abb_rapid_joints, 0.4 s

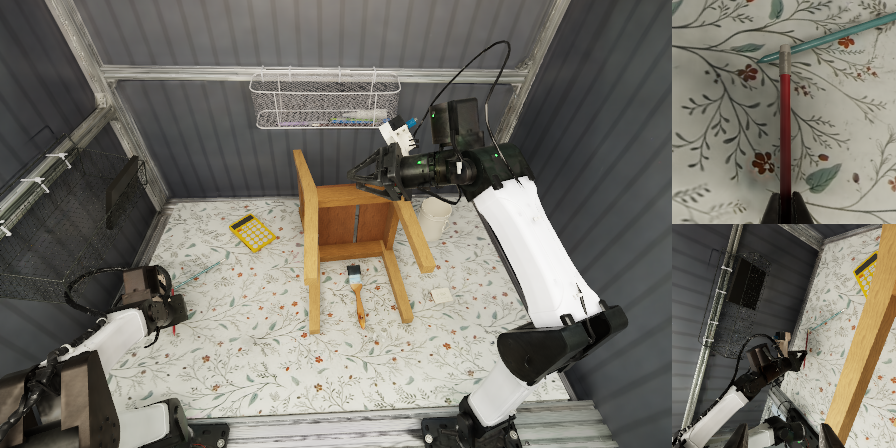R joints 19 95 119 -58 -46 36, 342 -64 434, 31 87 -39, 31 -48 -82, 39. L joints 17 72 31 -17 -2 -3, 279 394 52, 49 18 -85, 35 -94 0, 5. Camera -121 -5 805, 68 -3 -73, -2 -100 2
T_ROB_R: MoveAbsJ [18.7,95.3,119.0,-58.5,-46.2,35.9], vmax, fine, tool0;
T_ROB_R: g_MoveTo 39.1;
T_ROB_L: MoveAbsJ [16.6,72.4,31.3,-17.0,-2.2,-3.1], vmax, fine, tool0;
T_ROB_L: g_MoveTo 5.4;

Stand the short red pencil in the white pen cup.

T_ROB_R: g_MoveTo 40.3;
T_ROB_L: MoveAbsJ [2.2,61.7,33.5,-23.8,-9.3,-3.4], vmax, fine, tool0;
T_ROB_L: g_MoveTo 0.0;
